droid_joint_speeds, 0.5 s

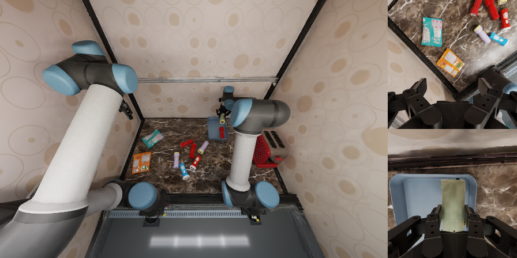R joints -184 -57 88 -120 -90 0, 673 -216 102, 0 0 -100, -6 -100 0, 34. L joints -188 -113 93 -70 -90 33, 319 396 468, 0 0 -100, -65 -76 0, 85. Camera -127 56 884, 64 -1 -77, -1 -100 0

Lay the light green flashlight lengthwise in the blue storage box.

[0.00, 0.06, 0.04, -0.10, 0.00, 0.00, 1.00, 0.00, 0.00, 0.00, 0.00, 0.00, 0.00, 0.00]
